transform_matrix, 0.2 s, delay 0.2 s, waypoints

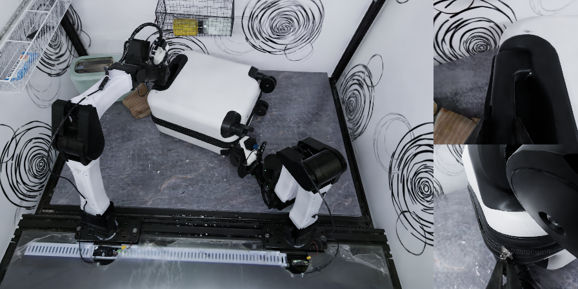R 272 -101 98, 69 70 -18, 70 -71 -8, 6. L 543 167 202, 71 -28 -64, -37 -93 0, 29. Camera -176 -43 894, 51 0 -86, 3 -100 2
right matrix: 0.178 0.701 0.691 0.272 0.070 -0.709 0.701 -0.101 0.981 -0.076 -0.176 0.098; gripper: 0.006
left matrix: 0.597 -0.367 0.714 0.543 -0.238 -0.930 -0.280 0.167 0.766 -0.003 -0.642 0.202; gripper: 0.029

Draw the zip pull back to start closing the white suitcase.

right matrix: 0.136 0.613 0.779 0.278 0.104 -0.790 0.604 -0.114 0.985 -0.001 -0.171 0.101; gripper: 0.000
left matrix: 0.600 -0.367 0.711 0.542 -0.234 -0.930 -0.283 0.167 0.765 0.004 -0.644 0.202; gripper: 0.022
